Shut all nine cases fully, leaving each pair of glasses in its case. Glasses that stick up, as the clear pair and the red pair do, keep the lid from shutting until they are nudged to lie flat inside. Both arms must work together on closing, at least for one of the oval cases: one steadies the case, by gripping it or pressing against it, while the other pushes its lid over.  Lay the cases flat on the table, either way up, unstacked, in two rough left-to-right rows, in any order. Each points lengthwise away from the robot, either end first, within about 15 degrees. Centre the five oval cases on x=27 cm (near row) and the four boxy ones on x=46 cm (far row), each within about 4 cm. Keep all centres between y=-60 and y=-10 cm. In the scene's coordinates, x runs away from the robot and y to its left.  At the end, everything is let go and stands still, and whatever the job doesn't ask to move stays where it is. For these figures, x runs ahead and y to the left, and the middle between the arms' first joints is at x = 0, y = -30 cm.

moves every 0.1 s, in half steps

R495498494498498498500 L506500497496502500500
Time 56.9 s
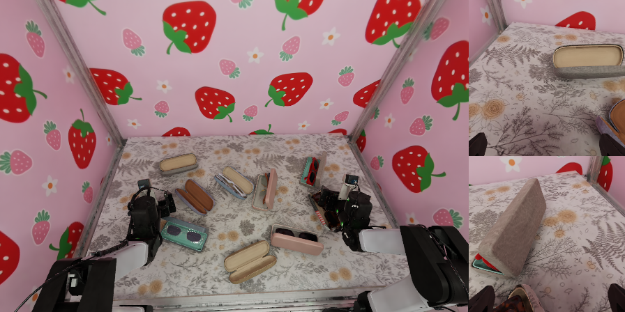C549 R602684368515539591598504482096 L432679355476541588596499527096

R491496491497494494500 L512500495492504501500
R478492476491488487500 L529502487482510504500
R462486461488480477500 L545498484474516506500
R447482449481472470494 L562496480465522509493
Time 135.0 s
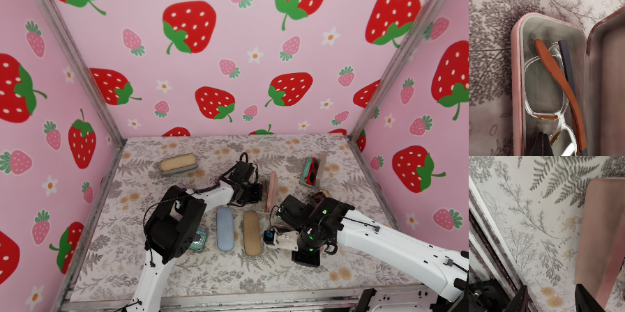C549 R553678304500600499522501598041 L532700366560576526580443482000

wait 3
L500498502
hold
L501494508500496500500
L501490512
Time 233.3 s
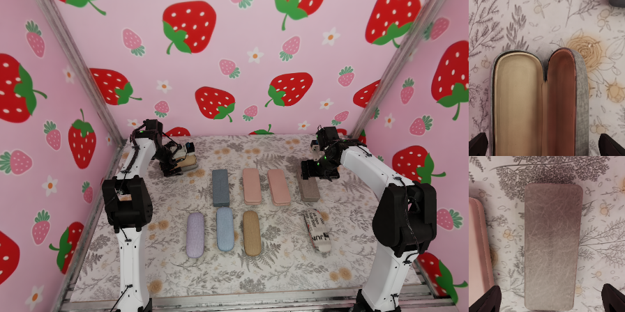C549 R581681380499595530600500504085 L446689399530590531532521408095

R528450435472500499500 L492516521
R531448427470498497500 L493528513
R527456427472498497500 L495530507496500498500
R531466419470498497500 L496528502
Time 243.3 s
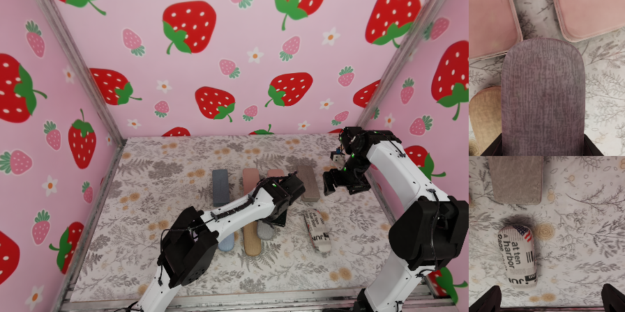C549 R593668353500600499600500505085 L535687338505596527598500482060

L554494471510460501490
L552496473512462499490
L537508483510468501490
L519518488508472501490
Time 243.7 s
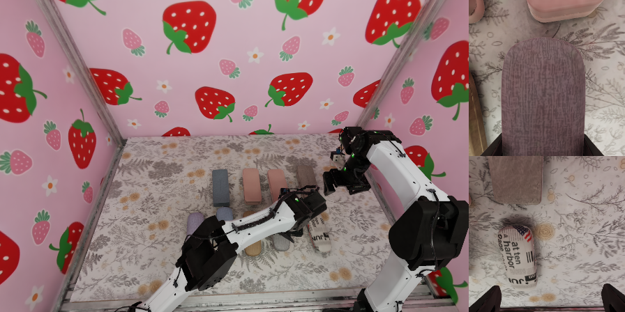C549 R593668353500600499600500505085 L546692331502596529600500495060

L502508502508478503490
L495506511508484501504
L495502516510490499500
L495506516510494499500
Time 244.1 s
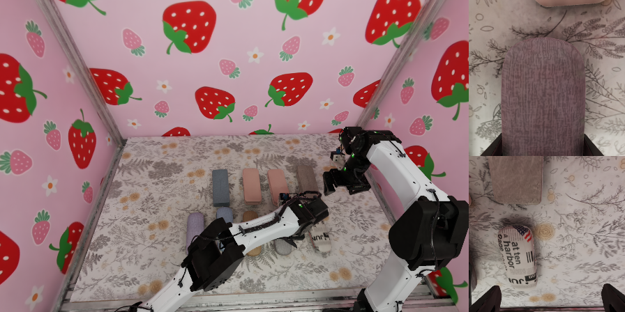C549 R593668353500600499600500505085 L547697330500596529600500502061

L493506513508496501490
L491508511508496503490
L489514511506496503490
L489518511506496503504
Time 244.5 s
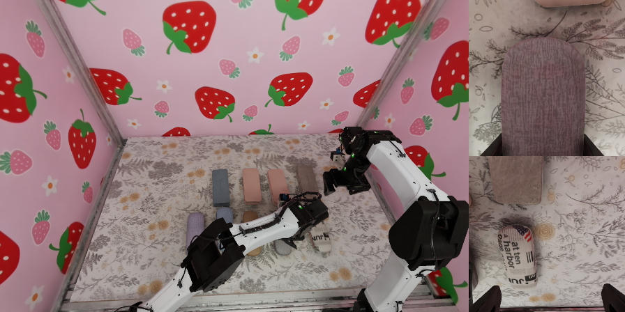C549 R593668353500600499600500505085 L547697330500595530600500502060

L489518511504496504500
L489518511504496504490
L489518513504496504520
L487518515504496504521
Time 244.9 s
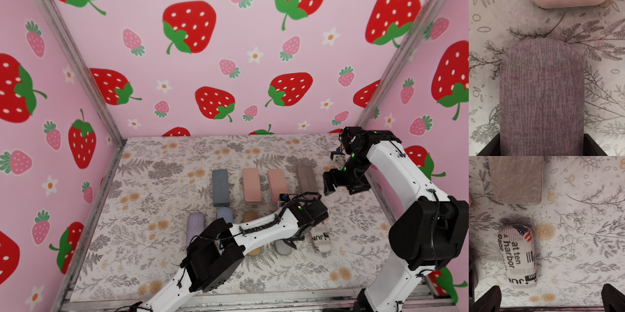C549 R593668353500600499600500505085 L547698330501595531600499502072

L485508513505498506515
L485484511505498506500
L489474511504498504500
L489474513504498504500
L489474513504498504500
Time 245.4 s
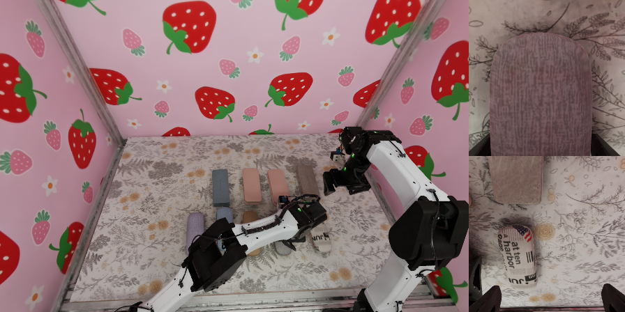C549 R593668353500600499600500505085 L547701330500595531600499502080

L489474513504498504500
L487476511504498504500
L487476511504498504500
L491480509
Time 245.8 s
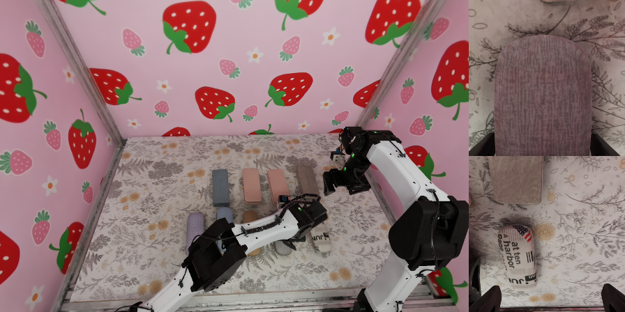C549 R593668353500600499600500505085 L547700331499595531600500503080

L493480509
L495484507
L496488504
L500490504
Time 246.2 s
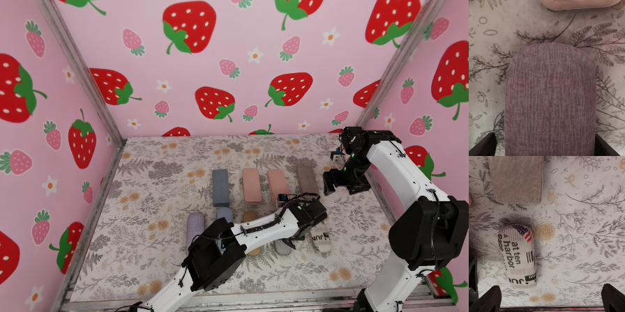C549 R593668353500600499600500505085 L546699331497595532600502503080

L502490502
L502490502
L504490502
L504490500
L504490500
L502490502
L502492500
L502496500
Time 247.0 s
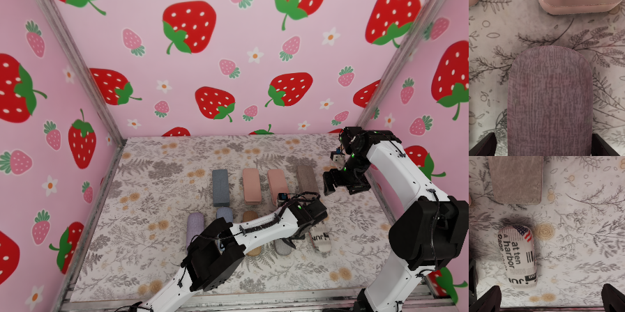C549 R593668353500600499600500505085 L546698332498594533600501503080

hold
L500504500
L500504500
L500504500
L500504500
L500504500
L500498498
L500490498
L500470498
L498448498
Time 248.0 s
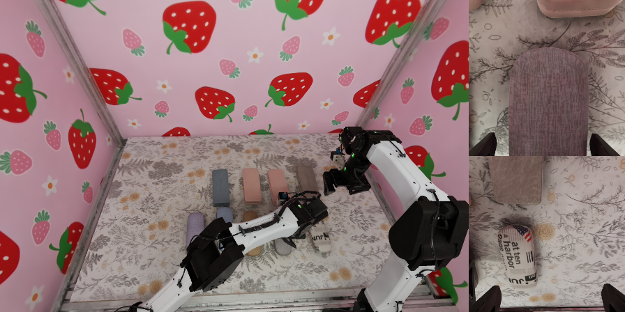C549 R593668353500600499600500505085 L546695332499594533600500503080

L494422499
L484406495
L469390493
L459382490
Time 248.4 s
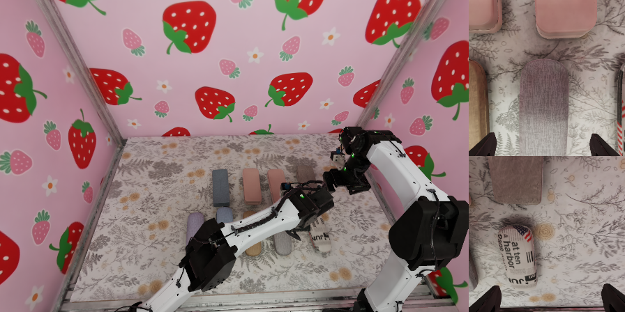C549 R593668353500600499600500505085 L546681333501594535600497504080

L445394487497502506500
L434410482495502509500
L438448482493502511500
L452478484493502511500
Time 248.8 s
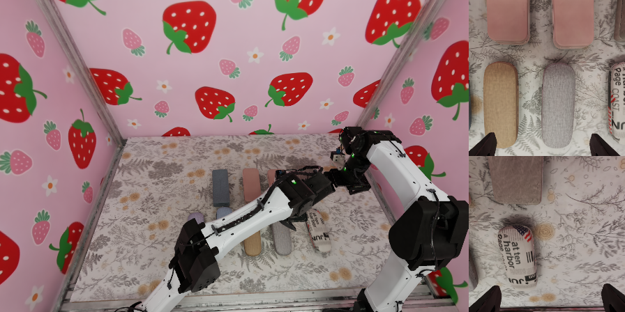C549 R593668353500600499600500505085 L539665333502594535600497505080

L467500487493502509500
L471512487493504509500
L473510488495504507500
L481502492
